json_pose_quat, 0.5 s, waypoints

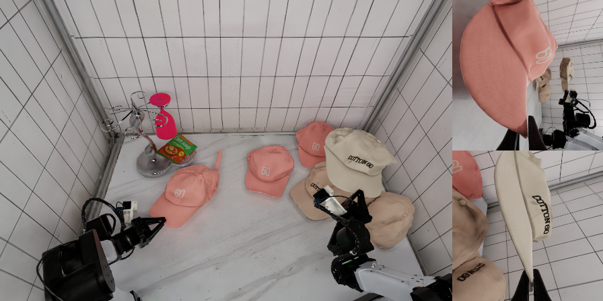R 302 -335 213, 84 -53 8, -19 -16 97, 4. L 278 270 92, 58 -79 -20, -3 -26 97, 7. Camera -96 61 903, 64 0 -77, -1 -100 0
{"right": {"position": [0.302, -0.335, 0.213], "rotation": [0.597, 0.629, 0.255, 0.428], "gripper": 0.004}, "left": {"position": [0.278, 0.270, 0.092], "rotation": [0.583, 0.753, 0.176, 0.249], "gripper": 0.007}}

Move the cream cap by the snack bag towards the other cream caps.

{"right": {"position": [0.306, -0.331, 0.202], "rotation": [0.590, 0.631, 0.279, 0.419], "gripper": 0.000}, "left": {"position": [0.278, 0.270, 0.063], "rotation": [0.583, 0.753, 0.160, 0.260], "gripper": 0.000}}
